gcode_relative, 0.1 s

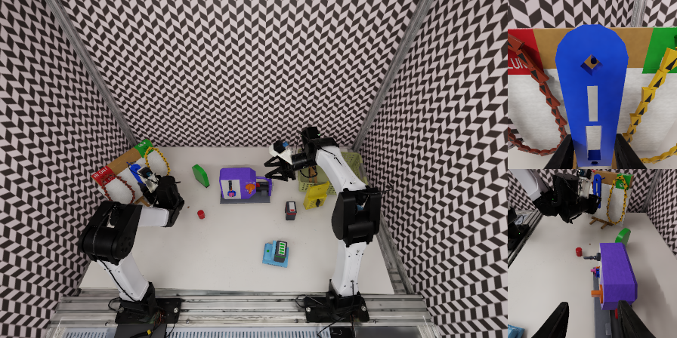R 403 -94 238, 0 92 -40, 100 0 0, 48. L 418 388 156, 59 80 -8, 81 -59 0, 35. Camera -111 -40 878, 63 0 -78, -1 -100 0

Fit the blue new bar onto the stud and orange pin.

T1 G91 G1 X0.0 Y0.0 Z0.0 A0.0 B0.0 C0.0 S48.0
T2 G91 G1 X-0.3 Y0.1 Z-0.1 A0.0 B0.0 C0.0 S26.3
